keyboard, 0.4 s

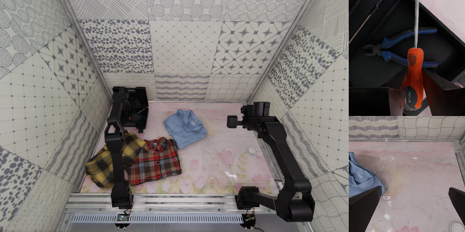R 357 599 464, -2 68 73, 100 2 1, 86. L -283 781 642, 11 96 26, 67 13 -73, 15. Camera 868, 1 78 63, 100 -1 0

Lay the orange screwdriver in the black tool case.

L> a81 f12 s2 q34 l5 x15
